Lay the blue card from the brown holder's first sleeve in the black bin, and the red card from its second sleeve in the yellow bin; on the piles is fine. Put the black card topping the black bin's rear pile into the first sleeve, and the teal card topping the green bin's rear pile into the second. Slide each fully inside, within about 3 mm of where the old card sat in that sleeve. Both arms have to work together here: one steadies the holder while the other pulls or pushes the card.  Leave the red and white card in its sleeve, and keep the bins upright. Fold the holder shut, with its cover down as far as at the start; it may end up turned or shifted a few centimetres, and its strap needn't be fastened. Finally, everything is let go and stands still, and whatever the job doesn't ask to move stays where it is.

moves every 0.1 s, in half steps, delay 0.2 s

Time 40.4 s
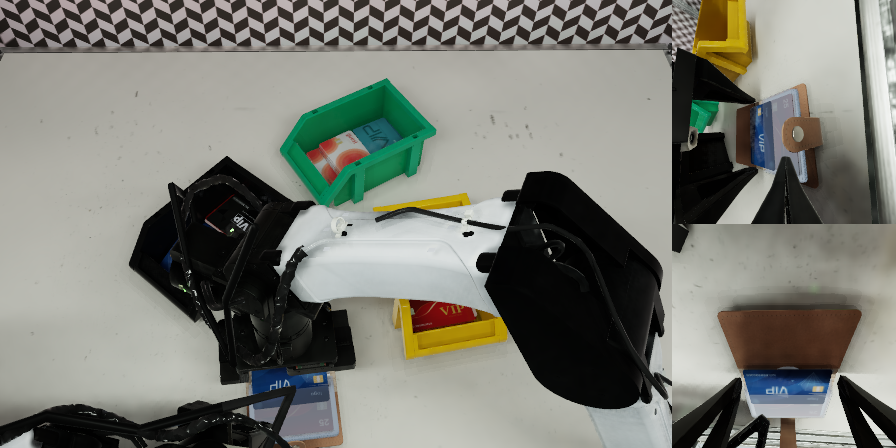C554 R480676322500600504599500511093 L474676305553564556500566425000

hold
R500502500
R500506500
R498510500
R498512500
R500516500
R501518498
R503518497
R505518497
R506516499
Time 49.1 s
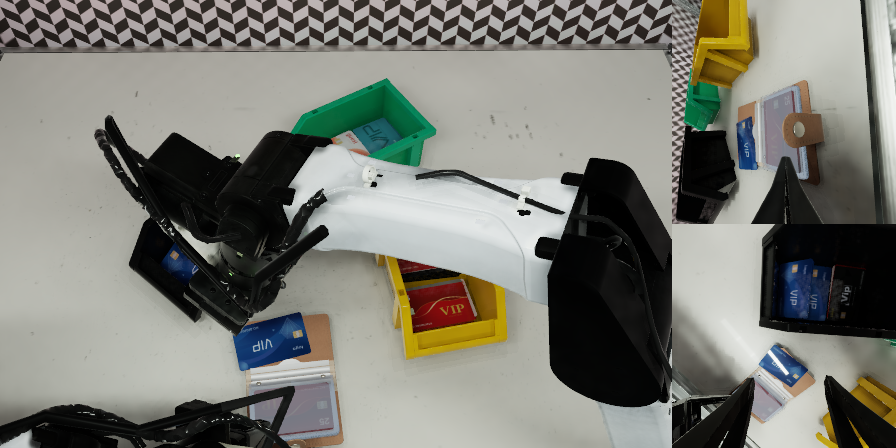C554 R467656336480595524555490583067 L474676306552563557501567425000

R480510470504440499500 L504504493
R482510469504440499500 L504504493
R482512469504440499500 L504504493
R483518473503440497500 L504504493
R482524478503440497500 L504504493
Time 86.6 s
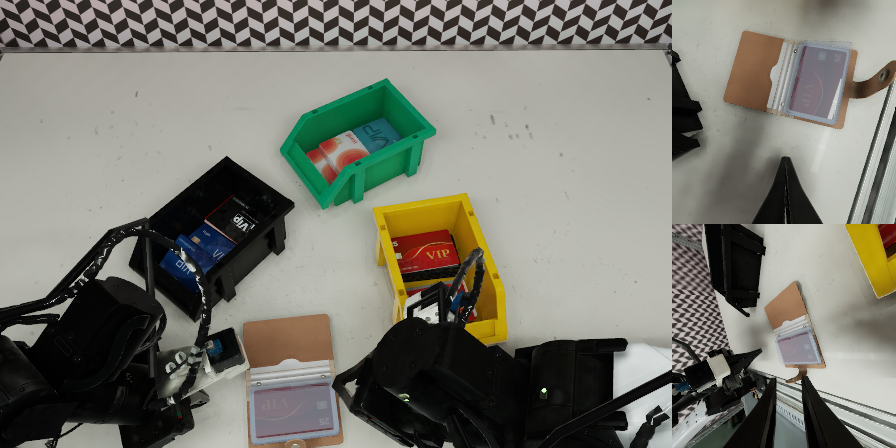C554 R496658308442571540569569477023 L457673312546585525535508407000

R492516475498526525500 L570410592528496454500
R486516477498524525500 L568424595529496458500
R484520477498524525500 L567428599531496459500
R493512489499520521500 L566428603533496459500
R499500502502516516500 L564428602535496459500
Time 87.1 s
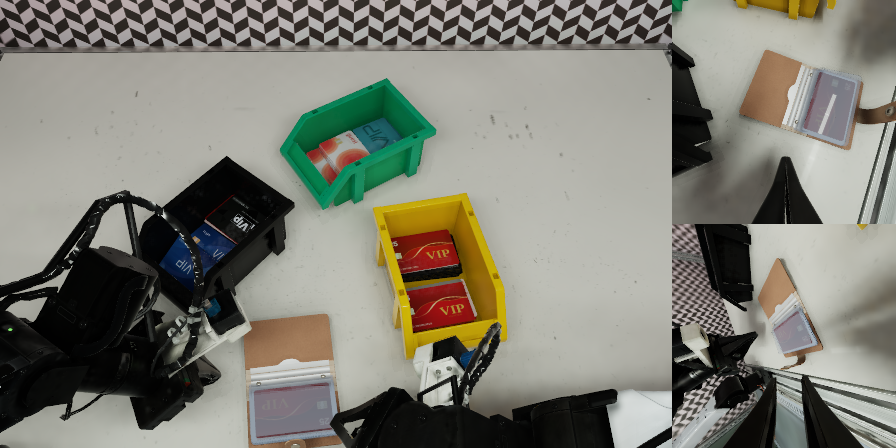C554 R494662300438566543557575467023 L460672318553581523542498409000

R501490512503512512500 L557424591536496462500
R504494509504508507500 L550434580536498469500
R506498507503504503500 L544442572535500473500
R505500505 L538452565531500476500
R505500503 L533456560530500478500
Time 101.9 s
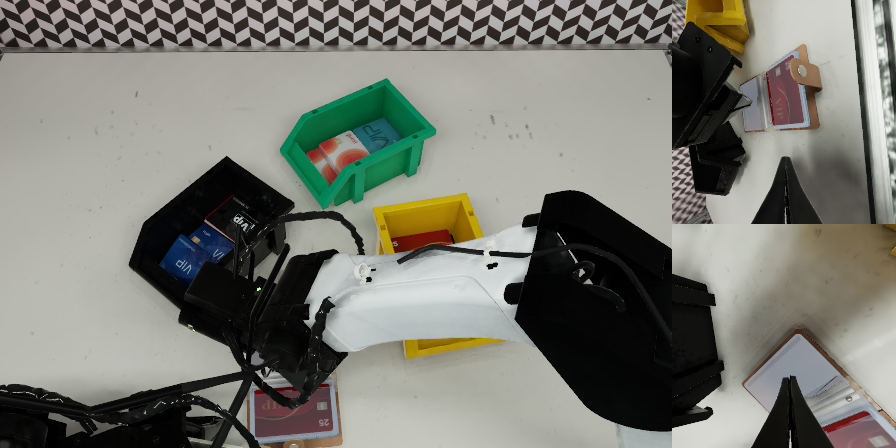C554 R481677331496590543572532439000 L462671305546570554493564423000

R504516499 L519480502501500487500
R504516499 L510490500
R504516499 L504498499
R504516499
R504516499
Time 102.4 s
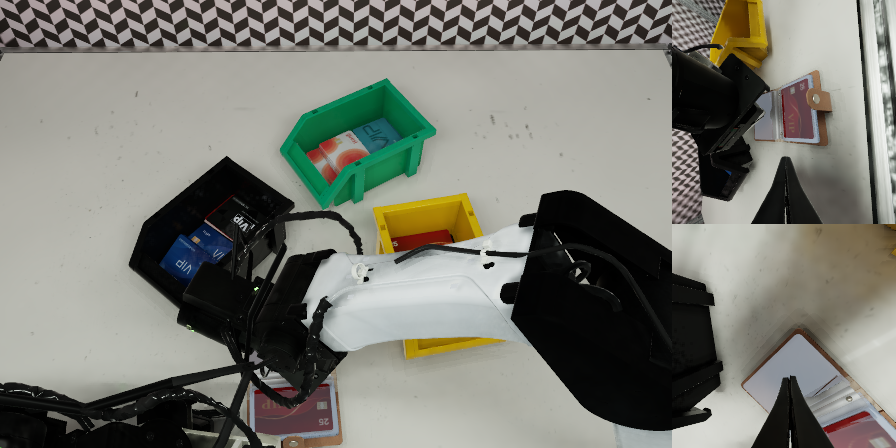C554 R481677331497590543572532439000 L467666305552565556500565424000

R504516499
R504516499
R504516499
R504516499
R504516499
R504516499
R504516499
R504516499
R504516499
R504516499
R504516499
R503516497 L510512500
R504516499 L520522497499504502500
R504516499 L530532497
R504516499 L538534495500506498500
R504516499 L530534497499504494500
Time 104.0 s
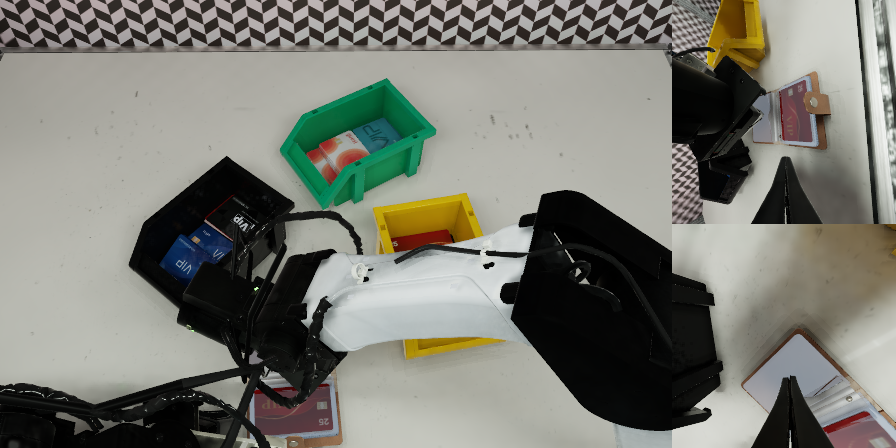C554 R481677331497590543572532439000 L468668305551566555498565424000

R504516499 L520530497498502492500
R504516499 L512528499498502492500
R504516499 L510524498500502492500
R504516499 L506528499
R504516499 L502528500
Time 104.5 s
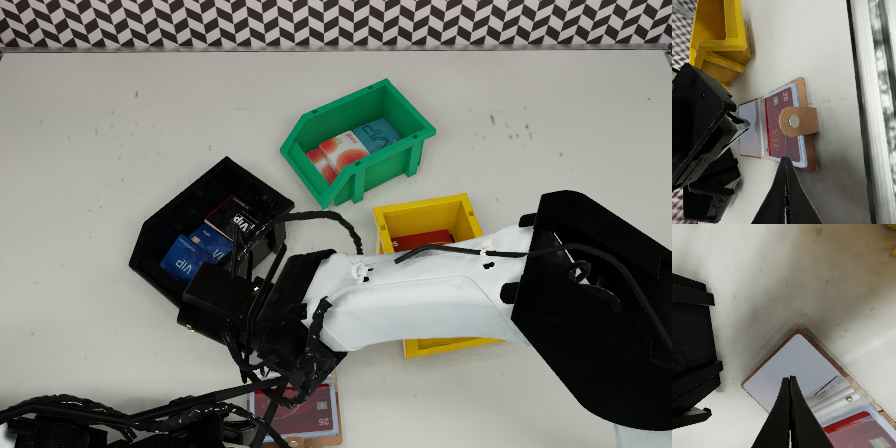C554 R481677331497590543572532439000 L472674305551567554495565424000

R504516499 L500520500
R503516497 L498514499
R503492497 L494514499
R503470497 L492514500
R503456497497496495500 L490514500
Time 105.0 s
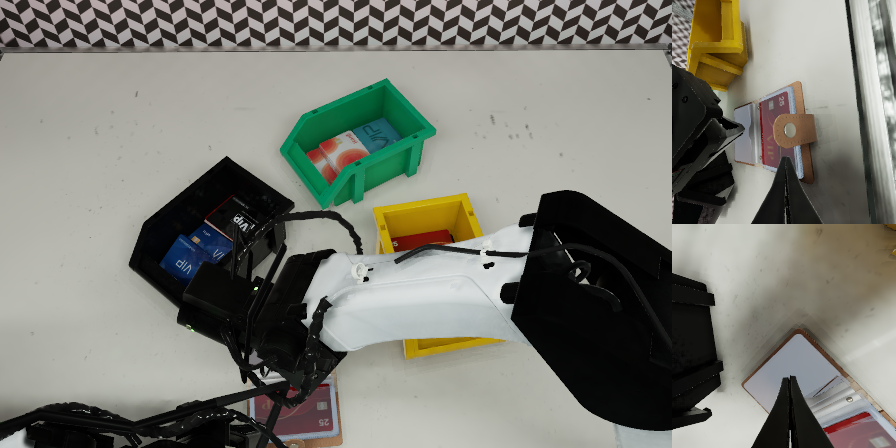C554 R481677331497590543572532439000 L474677305553565554497565424000

R501444496495492495500 L489514498
R502450493490480492500 L489514498
R506458490487472491500 L489514498
R507464486483464490500 L489512498498500507500
R504466485483462490500 L489512498498500507500
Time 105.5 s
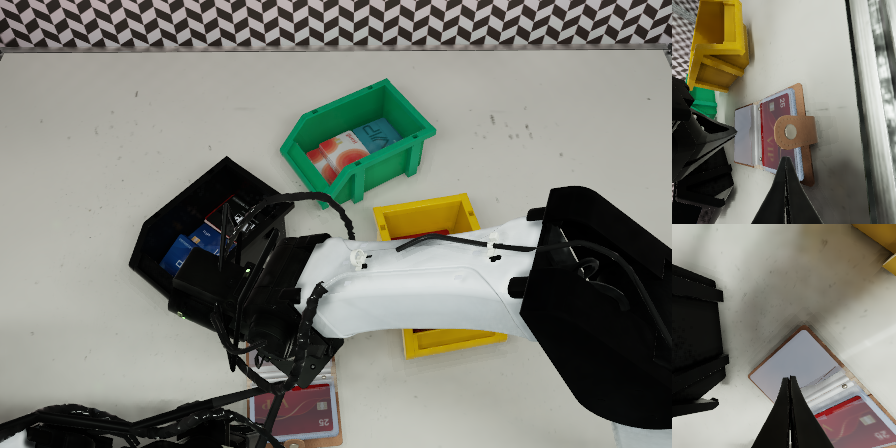C554 R480673331498592539577526441000 L474677305555564554498566425000

R500462484482460492500 L489512498498500507500
R498464484482458492500 L487512499498498507500
R500466482481458490500 L487512499499498506500
R502470481481458490500 L488512501499498506500
R504474481481456488500 L490510500499500506500
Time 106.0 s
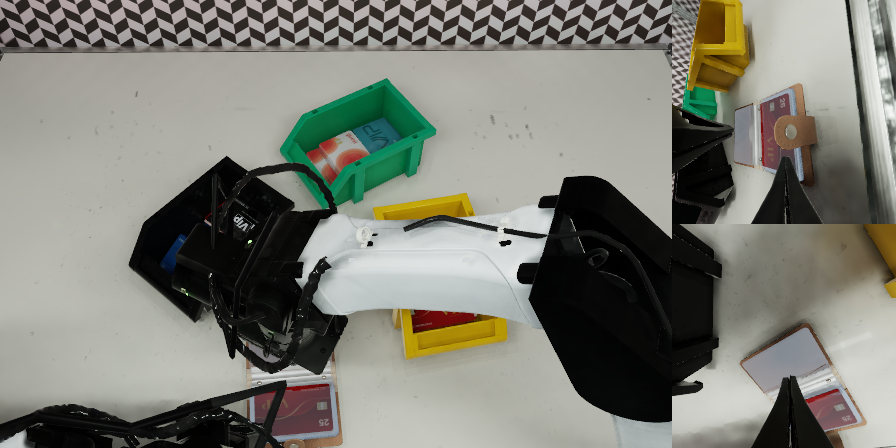C554 R481671329498596527590514458000 L474677305555564554498566425000

R505482480480456486500 L490508500
R507484480480458484500 L490508500
R507482480480458484500 L492510500
R506486466483460490500 L492510500
R506490455486466493500 L492508500
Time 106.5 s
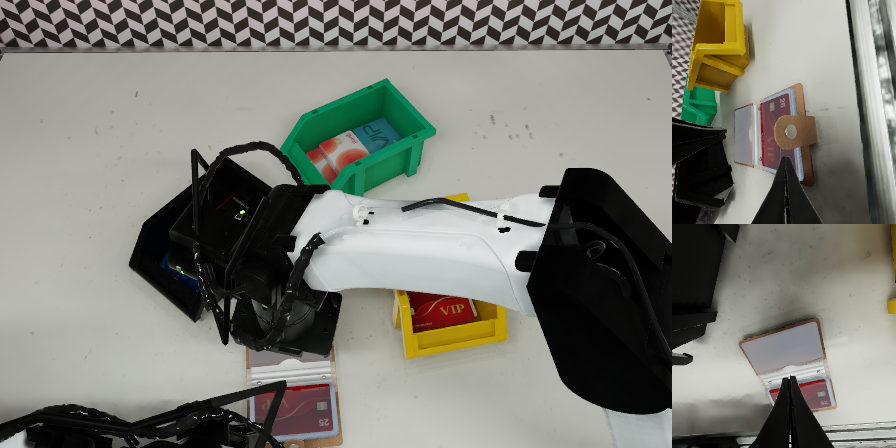C554 R480669327499599516598504481000 L474677305555564554498566424000

R505494452489472497500 L494506499
R505496452491478498500 L492506500
R505496453493480498500 L492508500
R503490462496484501500 L492508500
R501486469499488502500 L492508500
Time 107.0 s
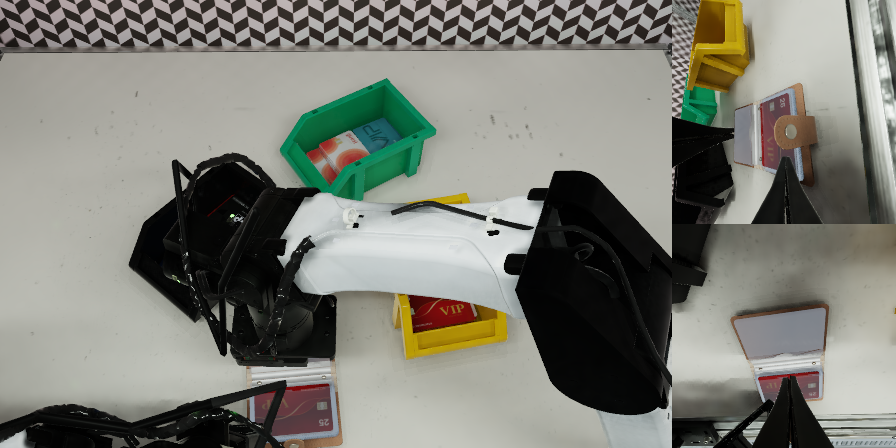C554 R481670322502600508600499498000 L474677305555564554498566424000

R499484471499490502500 L492508500
R495480472499490504500 L492508500
R495480472499490506500 L492508500
R498480476499492506500 L492508500
R498478482499494506500 L492508500
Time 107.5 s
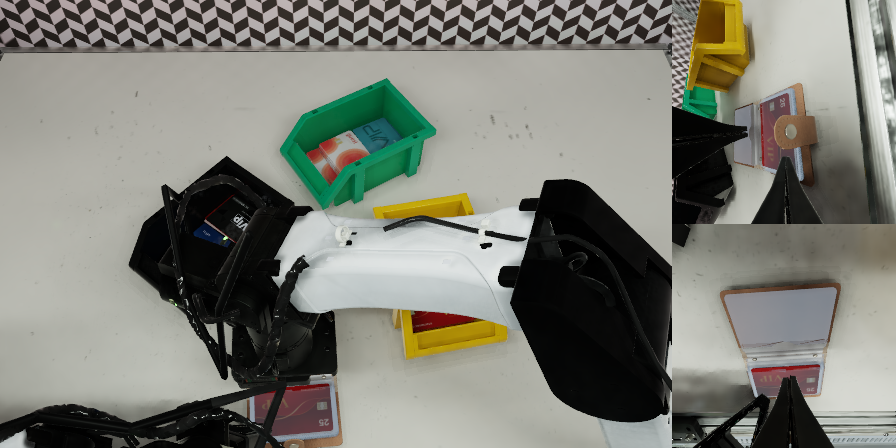C554 R481672318503600506600496505000 L474677305555564554498566424000

R495472489502496508500 L492508500
R494470491502498508500 L492508500
R494470491502498508500 L492508500
R494470491502498508500 L492508500
R496472493502498508500 L492508500
R499478494 L492508500
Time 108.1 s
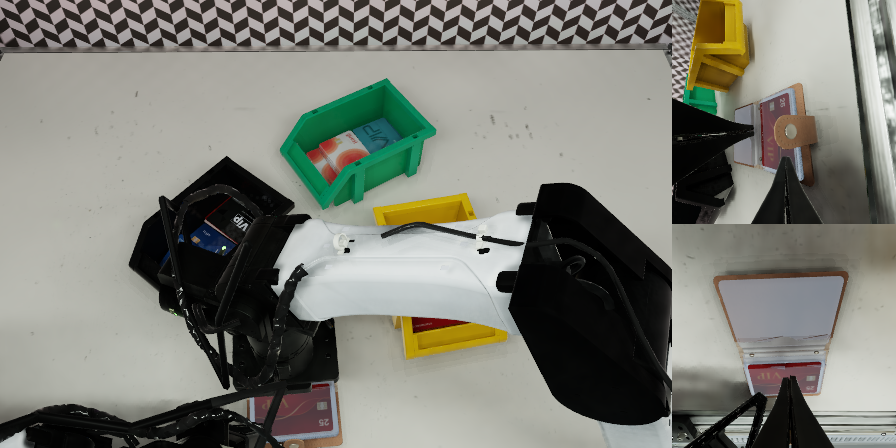C554 R481672316503600505600496507000 L474677305555564554498566424000

R501490498 L492508500
R504502499 L492508500
R506508499 L492508500
R504508499 L492508500
R502506500 L492508500
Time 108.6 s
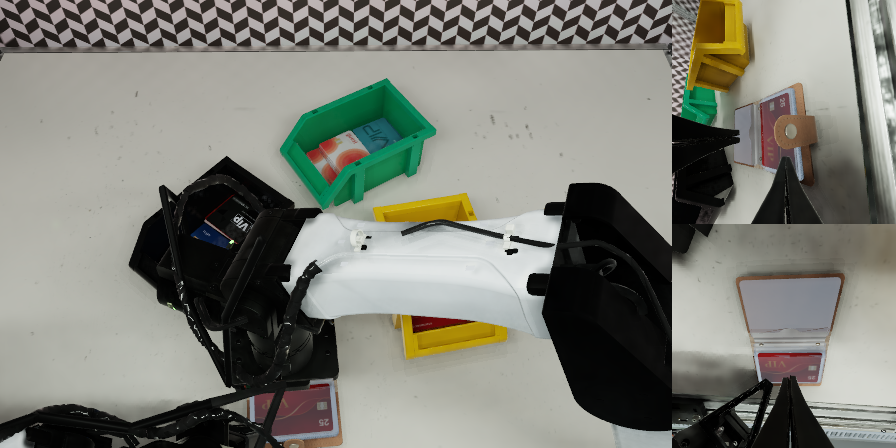C554 R480668316499600507600500508000 L474677305555564554498565424000

R500504500 L492508500
R502504500 L492508500
R500504500 L492508500
L492508500
L492508500
L492510500
L492510500
L494508499
L494506499
L494506499
L494506499
L494506499
L494506499
L494506499
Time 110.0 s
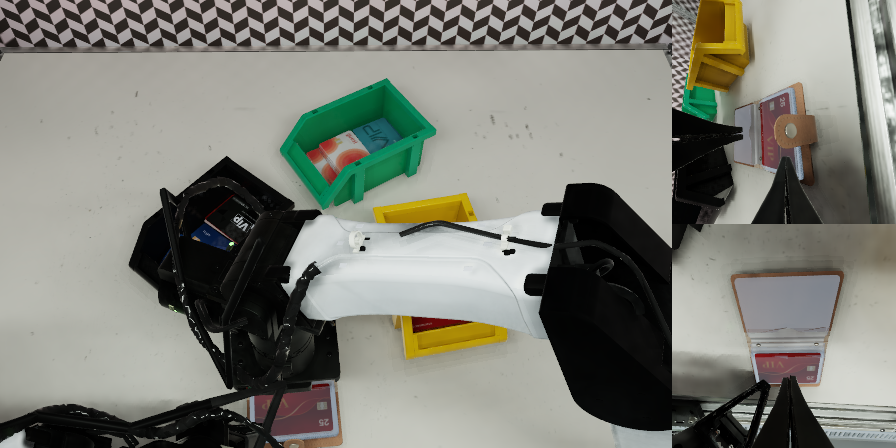C554 R481669315500600506600499508000 L474677305555564554498565424000

L494508499
L494508499
R501510487 L494506499
R502522475 L494506499
R504534466 L494506499
R505536468 L494506499
R498530482503504505500 L494506499
R494526493504506507500 L494506499
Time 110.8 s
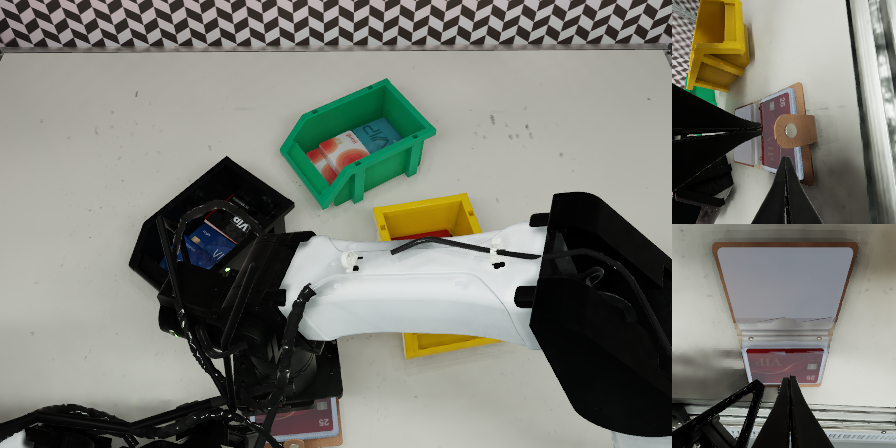C554 R482673311503600505599497510000 L474677305555564554498565424000

R492524502504506507500 L494508499
R493526504503506505500 L494508499
R495530505503504503500 L494506499
R499534504 L494504499
R501532512 L494506499
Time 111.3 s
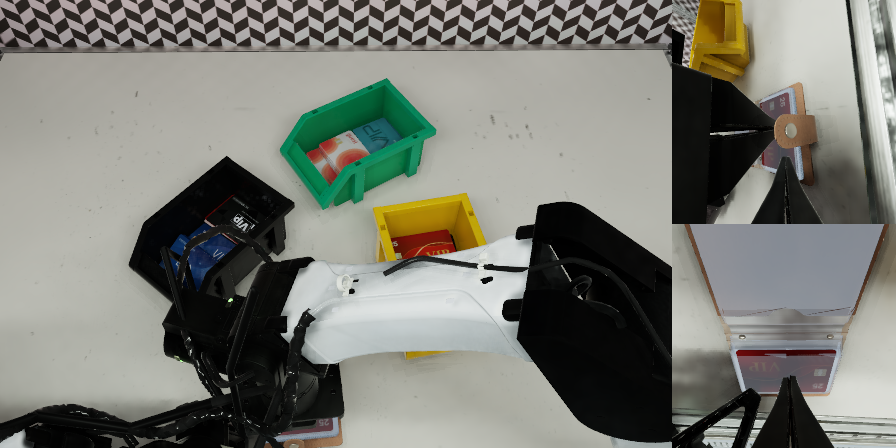C554 R482677309501600506600498510000 L474677305555564554498565424000

R503530520 L494508499
R500530527 L494508499
R499530531 L494506499
R499530539 L494504499
R499530546 L494506499
R500530549 L494508499
R501530553506504499500 L494508499
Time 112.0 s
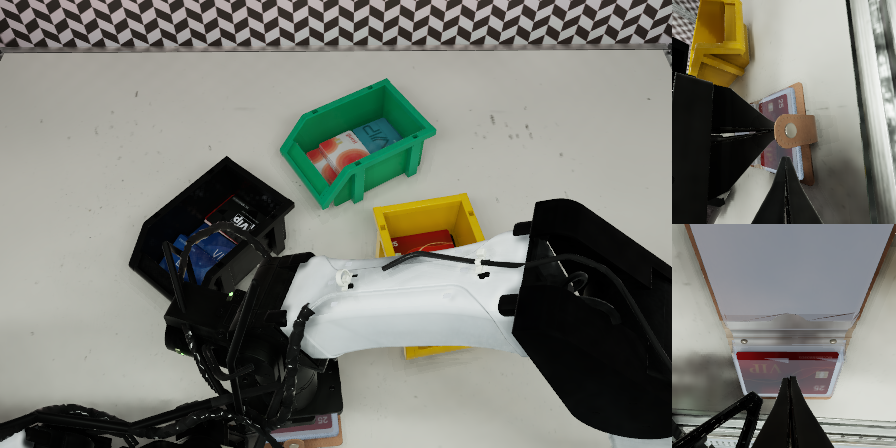C554 R481678310500600504600499510000 L474677305555564554498565424000

R501530553508504498500 L494506499
R501530555508504498500 L494506499
R502530551510502498500 L494506499
R502530549510502498500 L494506499
R504530549510502498500 L494506499
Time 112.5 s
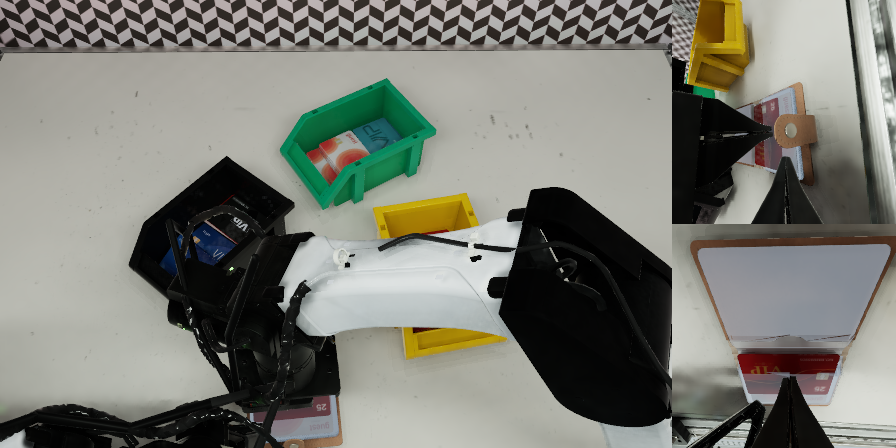C554 R480678314500600502600500509000 L474677305555564554498565424000

R504530549510502498500 L494506499
R503530545510504498500 L494508499
R505530538510502498500 L494508499
R504530534510502498500 L494506499
R504530534510504498500 L494504499
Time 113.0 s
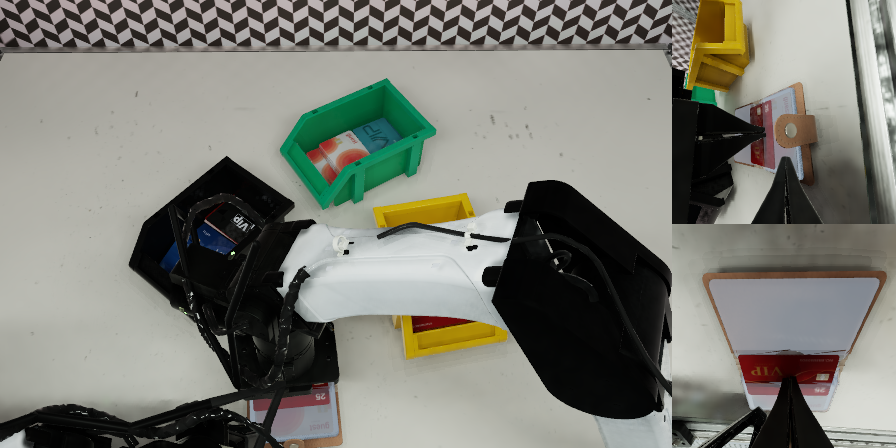C554 R480678317500600502600500510000 L474677305555564554498565424000

R504530534510504498500 L494506499
R504530534510504498500 L494508499
R504530534510504498500 L494508499
R504530534510504498500 L494506499
R503506522510504498500 L496504499
R502482510510504498500 L494506499
R501476512508504498540 L494506499
R500470516508504498540 L494506499
R500472518506504501540 L494506499
R503480520504504499540 L494506499
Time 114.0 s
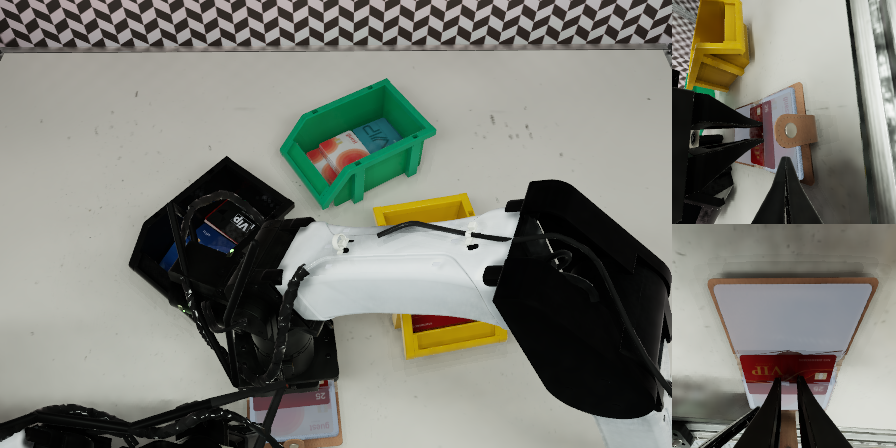C554 R480676318500600503599500510027 L474677305555564554498565424000

R506486523504504499540 L494508499
R502486526504504499528 L494508499
R502492526504504499513 L494506499
R504498526502502500505 L494506499
R505506519 L494506499
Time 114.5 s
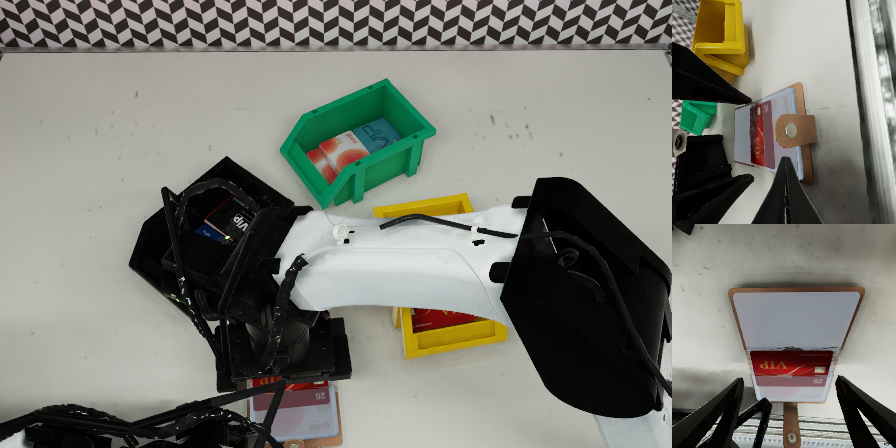C554 R479674319500600504600500509091 L474677305555564554498565424000

R506510517 L494506499
R503514514 L494506499
R501516514 L494506499
R501514514 L494508499
R503512514 L494508499
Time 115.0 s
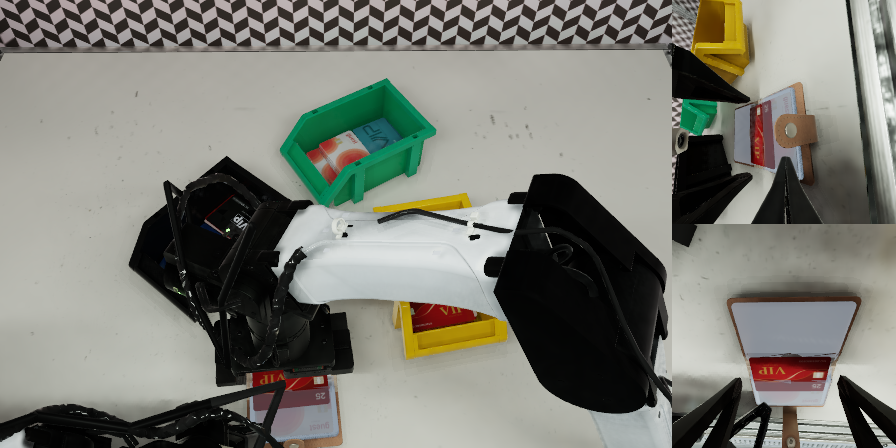C554 R479674320500600503600500509093 L474677305555564554498565424000

R505510513 L494506499
R505508511 L496504499
R506506509 L496506499
R503504505 L494506499
R501502504 L494506499
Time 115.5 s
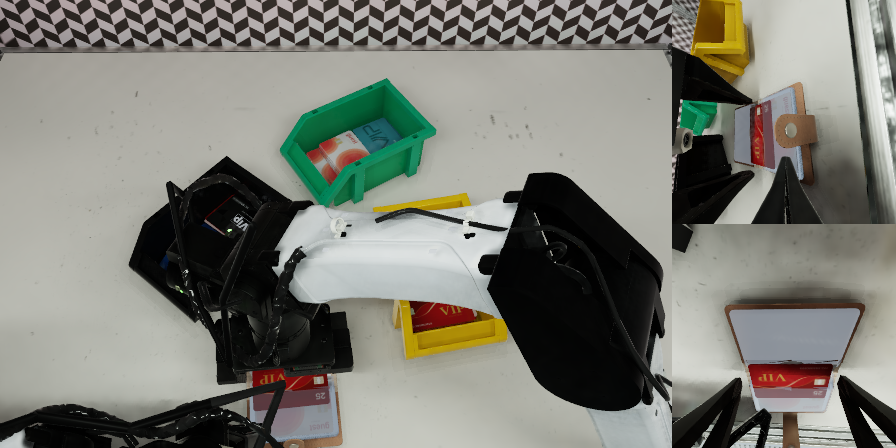C554 R479676321500600504600500509093 L474677305555564554498565424000

L496504499
L494506499
L494506499
L494506499
L494506499
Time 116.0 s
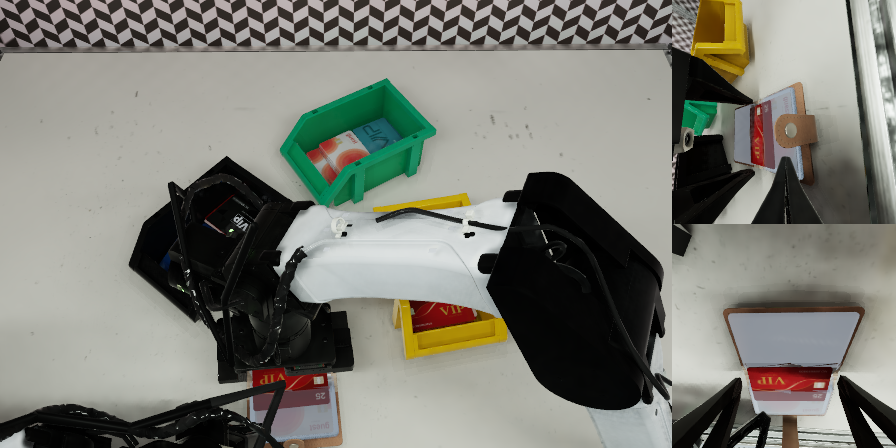C554 R479676322500600504600500509093 L474677305555564554498565424000

R502504500 L494508499
R502506500 L494508499
R502510500 L494506499
R500512500 L496504499
R500512500 L494506499
R500512498 L494506499
R500508498 L494506499
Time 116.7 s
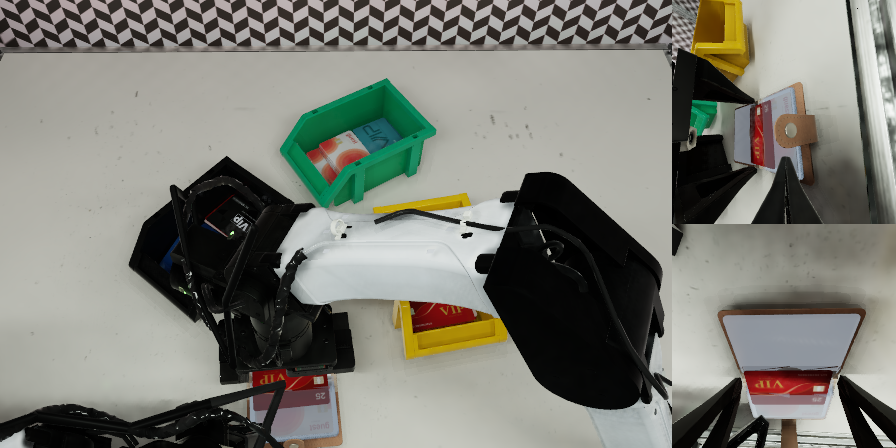C554 R480677322500600504600500509093 L474677305555564554498565424000

R498504500 L494506499
L494506499
L494508499
L494508499
L494506499
L496504499
L496506499
R500500500500500500486 L494506499
R500500500500500500486 L496504499
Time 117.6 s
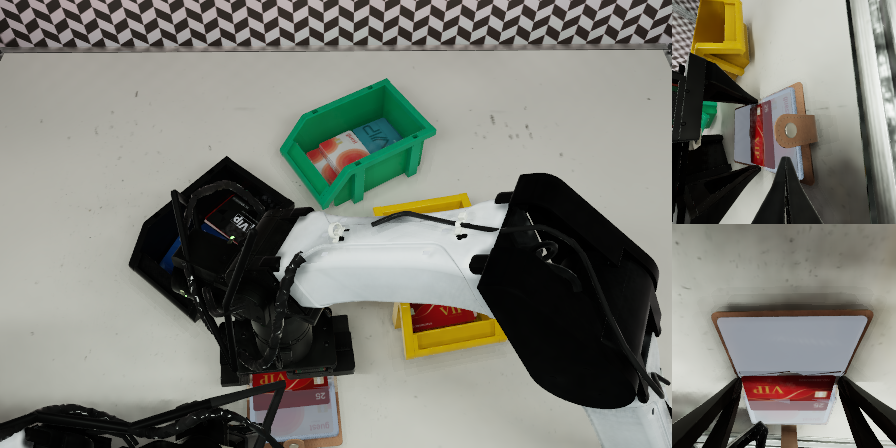C554 R480679322500600504600500509093 L474677305555564554498565424000

R500500500500500500491 L496504499
R500500498500500500495 L494506499
R500500498500502500495 L496504499
R500500500500502500495 L496504499
R500500500500502500505 L496506499
L496504499
L496504499
L496504499
L496504499
L496504499
L496504499
L496504499
L496504499
L496504499
R500496500506500501500 L496504499
R500494500513500501500 L496504499
R502492501519500502500 L496504499
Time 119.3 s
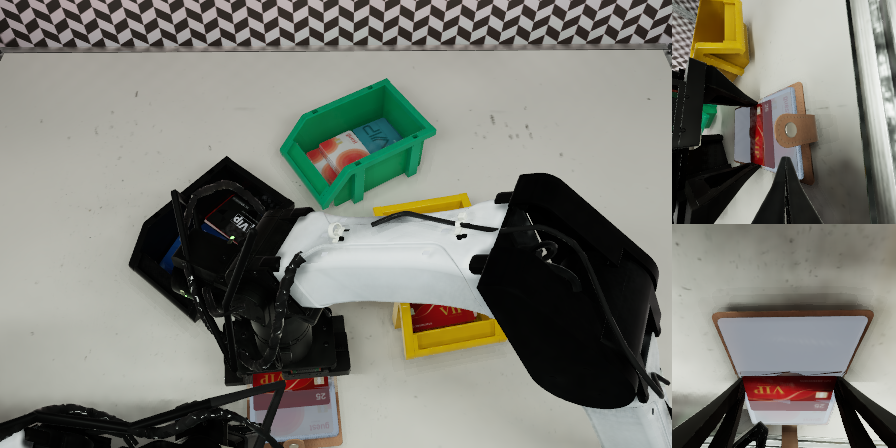C554 R480679322500600505600500508085 L474677305555564554498565424000

R503490503525500502500 L496504499
R503492503521498501500 L496504501
R503492503515498501500 L496504499
R502492501510498500500 L496504499
R502492501508498500500 L496504499
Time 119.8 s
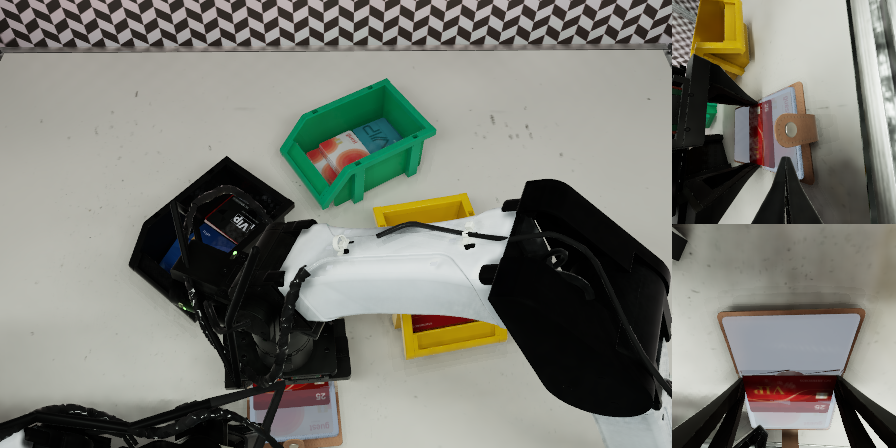C554 R480678322499599512600500508085 L474677305554564554498566424000

R502492501508498500500 L496504499
R502492501506498501500 L496506499
R502494501506498499500 L496506499
R502494501 L496504499
R502494501 L498504499
